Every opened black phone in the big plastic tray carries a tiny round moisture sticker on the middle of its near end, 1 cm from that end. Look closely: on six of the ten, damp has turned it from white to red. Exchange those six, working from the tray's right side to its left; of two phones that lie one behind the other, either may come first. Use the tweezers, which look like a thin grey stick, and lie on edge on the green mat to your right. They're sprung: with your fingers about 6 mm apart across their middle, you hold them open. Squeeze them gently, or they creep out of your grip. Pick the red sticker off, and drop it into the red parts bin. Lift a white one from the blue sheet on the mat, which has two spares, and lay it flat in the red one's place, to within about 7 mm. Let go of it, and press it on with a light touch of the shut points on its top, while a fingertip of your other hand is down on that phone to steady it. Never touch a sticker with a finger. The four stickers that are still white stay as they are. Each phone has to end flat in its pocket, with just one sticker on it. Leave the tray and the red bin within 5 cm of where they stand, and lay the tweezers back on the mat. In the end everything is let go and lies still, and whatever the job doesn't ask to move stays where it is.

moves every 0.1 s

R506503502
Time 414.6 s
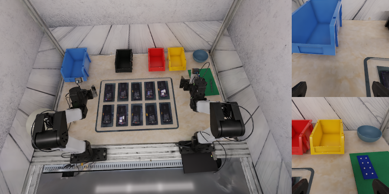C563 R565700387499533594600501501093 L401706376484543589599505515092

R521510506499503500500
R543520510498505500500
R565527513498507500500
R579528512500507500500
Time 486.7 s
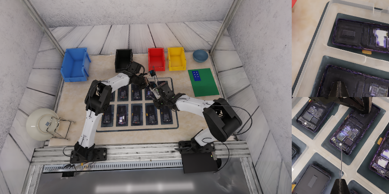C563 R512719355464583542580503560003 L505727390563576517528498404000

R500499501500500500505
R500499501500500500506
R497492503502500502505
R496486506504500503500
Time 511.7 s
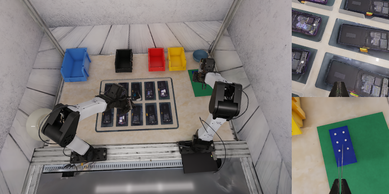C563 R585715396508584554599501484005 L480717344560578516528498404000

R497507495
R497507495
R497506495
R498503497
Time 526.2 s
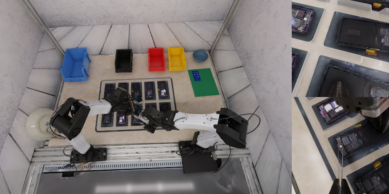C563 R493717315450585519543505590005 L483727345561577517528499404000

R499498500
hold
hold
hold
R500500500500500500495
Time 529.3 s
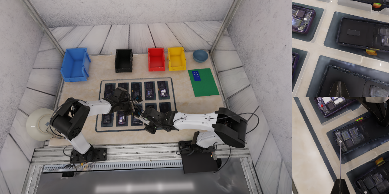C563 R495719314453586518543505590002 L483727345561577517528499404000

R493490503502500504500 L509474513508500495500
R488482505503500506500 L509467514509500493500
R484473507504500509500 L510460515511500491500
R482463511504500508506 L512452517513501489500
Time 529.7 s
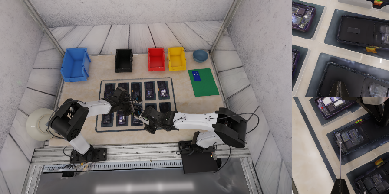C563 R494718315452586518543505590002 L482726345559579518529501404000

R482456514503501507506 L514446518515501487500
R480457525502502505500 L507444526513501489500
R481464532501504502500 L500444534510501491500
R487478527500503500500 L501450532509502491500
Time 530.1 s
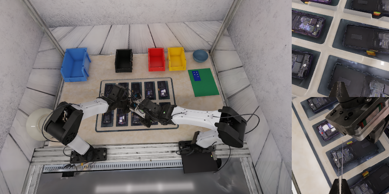C563 R487706322449583523546504589005 L481719348560577522531503405000

R489489524499502498500 L497453539508503491500
R489493523498502498500 L493461538506505492500
R486490527499502499500 L490463541505505493500
R483487530499502500500 L487468544505505494500
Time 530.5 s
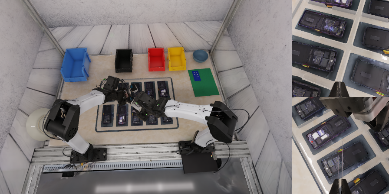C563 R484706330454586523549503587005 L475714358559577523533502406000

R482487530499502500500 L487472541504507494500
R483489528499502500500 L488473539504507494500
R483491529499502500500 L486473541505507494500
R484493529498502500500 L485473542505507494500
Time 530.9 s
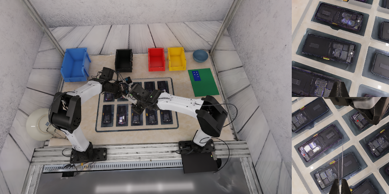C563 R479704338456587524552502586005 L468713367558579519533499406000

R484493529498502500500 L486474541505506494500
R483495531498503500500 L484478542505506495500
R483497531498503499500 L484481541504506495500
R485498527 L487482537505506495500
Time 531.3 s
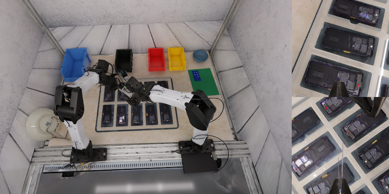C563 R473704349460588525555502583005 L459714380556581515532496405000

R487503525499502499500 L489488532505505494500
R489507521499502499500 L492492526505505494500
R489507520499502500500 L496493525506504494500
R491509516500502500500 L500493522507504493500
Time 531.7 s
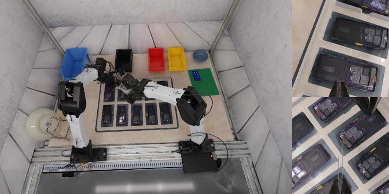C563 R470708354463590524557502582005 L455718384555583511531492405000

R494508512500503500500 L503491520509503493500
R494506510 L505488519510503492500
R493504511501502502500 L505488519510503492500
R493500510501502503500 L505486519510503492500
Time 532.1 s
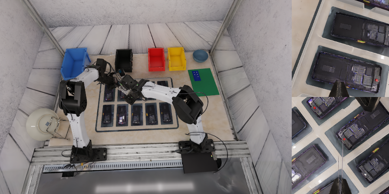C563 R470713355466591522557502582005 L455721384555583509530491405000

R493499510502502503500 L505485518510502492500
R493499510502502504500 L505483518510502492500
R492500511503502504500 L505481518510502492500
R493503510502502504500 L505481518510502492500
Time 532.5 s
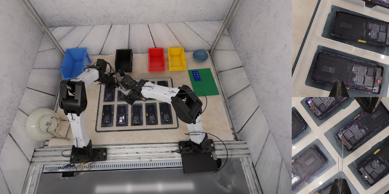C563 R469714355465591523557502582005 L455722384555583510529491405000

R494503509502502503500 L505481518510502492500
R496502508501502503500 L504482516509502493500
R497501507501502503500 L504484513507502495500
R497500506501502503500 L504487509506501497500
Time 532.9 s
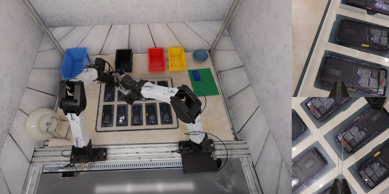C563 R468714356464591523557502582005 L455719388560579514528496404000

R498500506501502502500 L503491506504501498500
R498501506501502502500 L501496501
R499501505 L500497499
R500502504 L500498499
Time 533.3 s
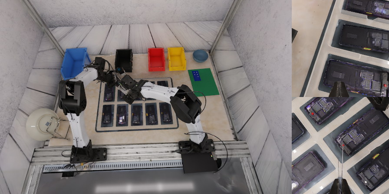C563 R468714357463590524558502581005 L456718389561578515527497404000

R500501502 L500498499
L500498499
L500498499
L499498499
L500498499
L500498499
L500498499
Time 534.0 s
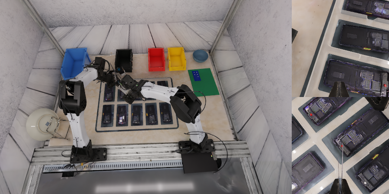C563 R468714357463590525559502581005 L456718389561578515527498404000

hold
hold
hold
L499502499
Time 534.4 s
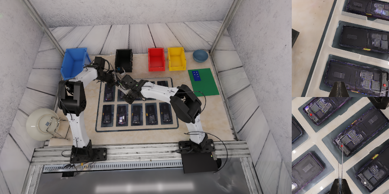C563 R468714358463590525559502581005 L456717389561578516527498404000

L499502499
R501503499498503500500 L499502499
R502506498497506501500 L499502500
R502506498497506501500
R503508498497504500500
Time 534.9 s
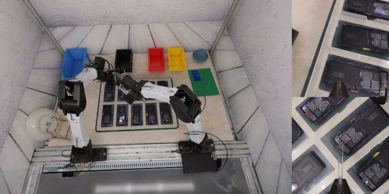C563 R468715357464590524562504579005 L456717389561578515527498404000

R503508498498502499500
R503509497498501498500
R503509497
R503506498
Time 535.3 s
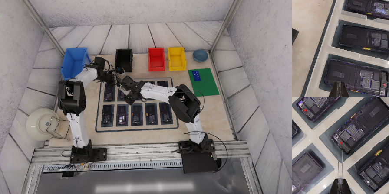C563 R469718357465591523563504578005 L456717389561578516527498404000

R502504498
R501502499
R501502499
R501502499
R501502499
hold
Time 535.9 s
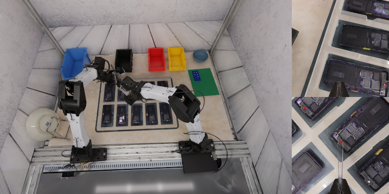C563 R469718357466591523563504578005 L456717389561578516527498404000

hold
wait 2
R500500500500500500495
R499499501500500500495
R499499500500500500504
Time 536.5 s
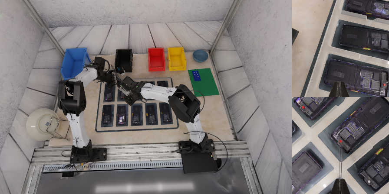C563 R469718357466591523563504577002 L456717389561578516527498404000

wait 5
R497494502501500501500
R495489504502500503500
R492481506504500505500
R489473508505500506500
R497459513505501506500
R506446517505503506500
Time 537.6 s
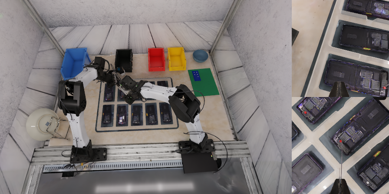C563 R468716358464590524564504577003 L456717389561578516527498404000

R522449521504505505500
R534454524504507504500
R540461525503508503500
R528472515502505502500
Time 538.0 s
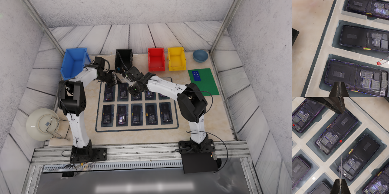C563 R476707366464589530570504571003 L456717389561578516527498404000

R529480511501504501500
R531484512501504501500
R538483516502505501500
R530481514503504502500
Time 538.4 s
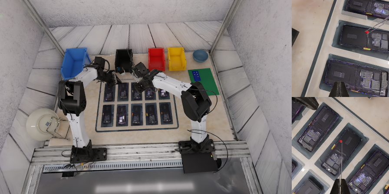C563 R487706373469590532576504564003 L456717389561578516527498404000

R530480514503504502500
R530480514503504502500
R535481517503505502500
R529482513503504502500
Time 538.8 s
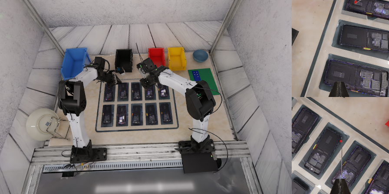C563 R497705379472589535581503558003 L456717389561578515527498404000

R529482514503504502500
R529482513503504502500
R533482517503505502500
R527482513502504502500
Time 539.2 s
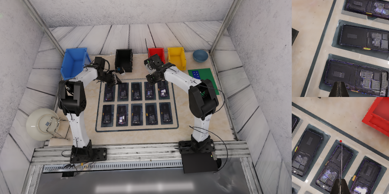C563 R507705386476589538586502551003 L456717389561578515527498404000

R527481515502504502500
R525480517503503502500
R529479524504504502500
R521481521504503503500
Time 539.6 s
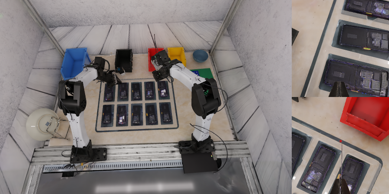C563 R517703392479589540590501544003 L456717389561578515527498404000

R518487525503504502500
R514494529501504501500
R514498535501504501500
R511498525500503501500
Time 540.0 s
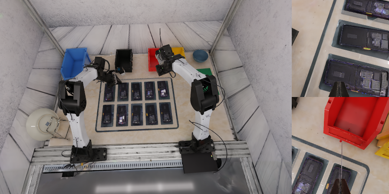C563 R521702400481588543592501539003 L456717389561578515527498404000

R507501521500503501500
R500501518501502501500
R496502521501502501500
R497503519
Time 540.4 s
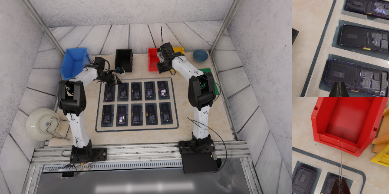C563 R522705407482589543593502536003 L456717389561578515527498404000

R497499515501502501500
R498499509
R499500507
R500501506
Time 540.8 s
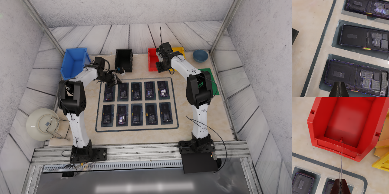C563 R522708409483589542594502534003 L456717389561578515527498404000

R499503507
R499502508503500501500
R499503509503500501500
R499501508503500501500
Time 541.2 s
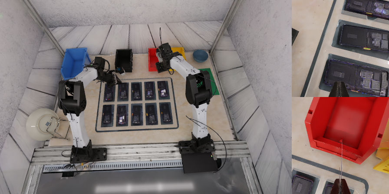C563 R522709411483589542594502534003 L456717389561578515527498404000

R500501506
R500500504
R501498504
R501499503
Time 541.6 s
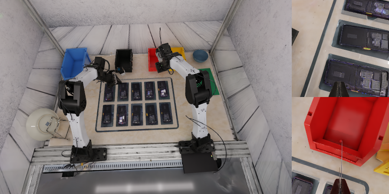C563 R521710411482588543594502534003 L456717389561578515527498404000

R501499502
hold
hold
hold
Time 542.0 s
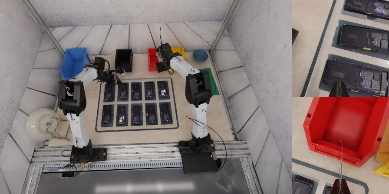C563 R522710412482588544594502534003 L456717389561578515527498404000

hold
hold
hold
R500499500500500500496
R500500501
